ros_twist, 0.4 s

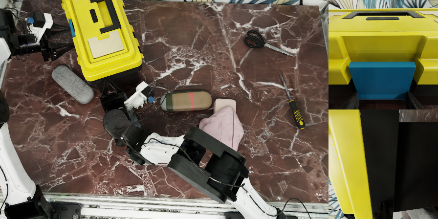R 369 148 116, 92 38 -10, -10 -3 -99, 0. L 518 289 110, 38 -90 -24, -92 -39 -1, 60. Camera 18 -37 891, 34 2 -94, 5 -100 -1

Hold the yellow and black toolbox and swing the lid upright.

right_twist: {linear: {x: 0.000, y: 0.000, z: 0.000}, angular: {x: 0.00, y: 0.00, z: 0.00}}
right_gripper: {position: 0.000}
left_twist: {linear: {x: -0.001, y: 0.000, z: 0.067}, angular: {x: 0.00, y: 0.00, z: 0.00}}
left_gripper: {position: 0.055}
